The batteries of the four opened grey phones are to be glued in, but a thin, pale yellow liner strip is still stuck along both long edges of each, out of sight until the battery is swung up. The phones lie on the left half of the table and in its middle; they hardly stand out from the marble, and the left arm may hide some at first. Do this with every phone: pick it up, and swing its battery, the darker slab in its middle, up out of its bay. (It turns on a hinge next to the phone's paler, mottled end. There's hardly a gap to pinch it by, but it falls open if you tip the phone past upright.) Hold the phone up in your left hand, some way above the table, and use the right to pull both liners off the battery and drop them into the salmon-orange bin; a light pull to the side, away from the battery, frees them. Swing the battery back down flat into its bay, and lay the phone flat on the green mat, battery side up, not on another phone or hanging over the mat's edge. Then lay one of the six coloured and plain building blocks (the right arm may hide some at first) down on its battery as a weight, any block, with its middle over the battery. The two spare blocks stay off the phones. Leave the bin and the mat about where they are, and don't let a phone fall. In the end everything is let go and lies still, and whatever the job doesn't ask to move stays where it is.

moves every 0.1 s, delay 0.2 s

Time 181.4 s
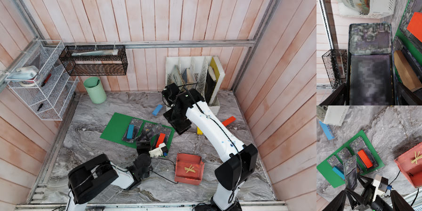C551 R515668355491597521560522423065 L486700360511507599491599494075

R498516499497501497500 L519440504519508492490
R499515499498501497500 L510453502514505490490
R500509497 L506460501511503489490
R500503497 L505462500510502488490
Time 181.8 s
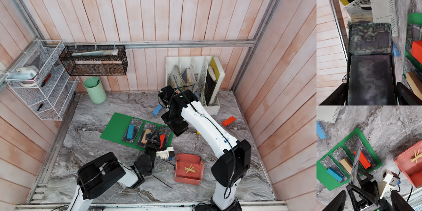C551 R513673355494599515560516422065 L494694361524497597482598508075

R500499497 L504462500510501488490
R500498497 L503462501510501487490
R501498496 L503464500509501488490
R501497496 L502470500507500490490
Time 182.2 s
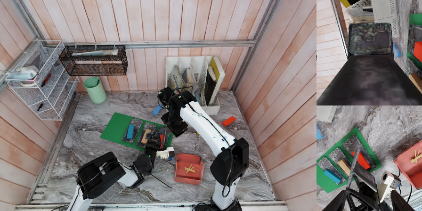C551 R513674355495599515560515421065 L494692361525494597483598510075

R502496498 L500478499505500492490
R502494499 L499484499504500494490
R502494500 L499488499502500496490
R502494499 L499491499501500497490
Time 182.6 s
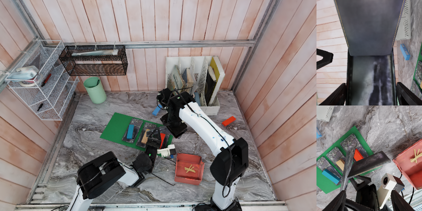C551 R513675354496599514560514421065 L495687362525488596489598515075

R501495499 L500494499
R501498500 L500498499
R500500500 L500502500
L500504500
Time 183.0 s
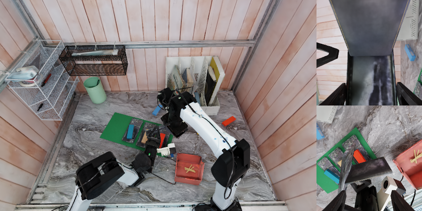C551 R513674354495599517560516421065 L495683361525485596492598517075

L500504500
L500504500
L500504500
L500504500
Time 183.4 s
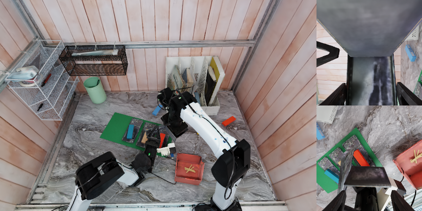C551 R513674354495599517560516421065 L495683361525485596493598517075

L500504500
L500504501
L500503501
L500503500
L500502500
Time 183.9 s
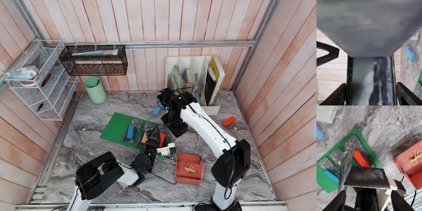C551 R513674354495599517560516421065 L495684361525486596492598517075

hold
hold
hold
hold
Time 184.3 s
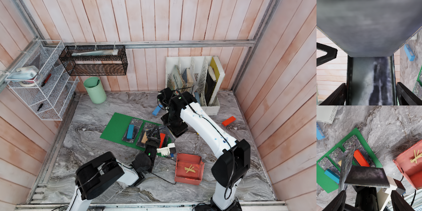C551 R513674354495599517560516421065 L495684362525486596492598516075

R497503499499504502500
R495505498499508504500
R493507498499510505500
R492506499500511506500
R492503501501508506500
R493501501501505506500
